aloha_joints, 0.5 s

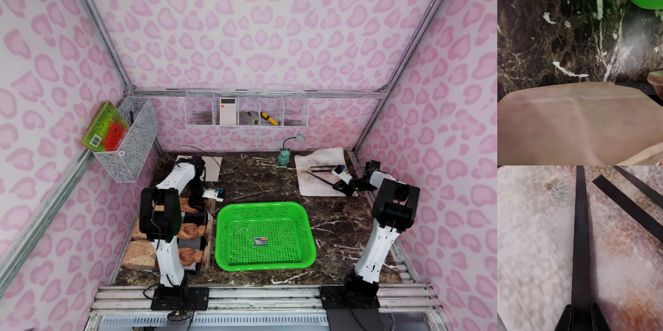R joints -23 128 89 -36 -39 -67, 472 -384 21, 43 50 -75, 76 -65 0, 15. L joints -4 114 90 -71 5 87, 349 259 66, -12 -8 -99, -99 3 12, 52. Camera -119 52 889, 65 0 -76, -1 -100 -1
[-0.076, 1.996, 1.564, -1.244, 0.089, 1.523, 0.57, -0.399, 2.231, 1.561, -0.624, -0.689, -1.165, 0.16]

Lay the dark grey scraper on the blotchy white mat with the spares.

[-0.049, 2.023, 1.517, -1.234, 0.164, 1.528, 0.15, -0.400, 2.226, 1.559, -0.618, -0.696, -1.162, 0.00]
